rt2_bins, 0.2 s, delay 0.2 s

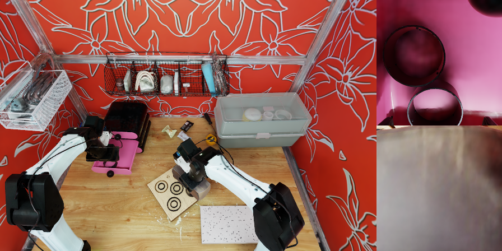R 286 -70 122, 18 16 -97, 70 -71 1, 65. L 384 302 126, 24 0 -97, 1 -100 0, 76. Camera -74 -65 877, 66 2 -75, 2 -100 -1

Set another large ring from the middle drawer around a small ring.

0 128 128 128 128 128 128 190 128 128 128 128 128 128 44
